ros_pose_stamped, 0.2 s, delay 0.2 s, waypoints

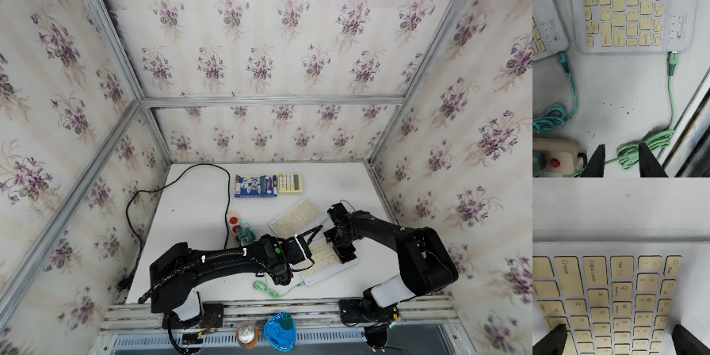R 217 -238 19, -1 1 -100, -94 -35 1, 90. L 125 4 100, 19 -14 -97, -93 -35 -13, 26. Camera -131 71 892, 65 -3 -76, -3 -100 1
right_pose: {position: {x: 0.2168, y: -0.2375, z: 0.0194}, orientation: {x: 0.821, y: -0.570, z: -0.007, w: 0.000}}
right_gripper: {position: 0.0900}
left_pose: {position: {x: 0.1255, y: 0.0043, z: 0.0997}, orientation: {x: 0.814, y: -0.568, z: 0.120, w: 0.004}}
left_gripper: {position: 0.0260}

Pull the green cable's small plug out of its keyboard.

right_pose: {position: {x: 0.2129, y: -0.2392, z: 0.0105}, orientation: {x: 0.825, y: -0.565, z: -0.006, w: 0.002}}
left_pose: {position: {x: 0.1101, y: -0.0605, z: 0.0830}, orientation: {x: 0.818, y: -0.566, z: 0.092, w: 0.044}}
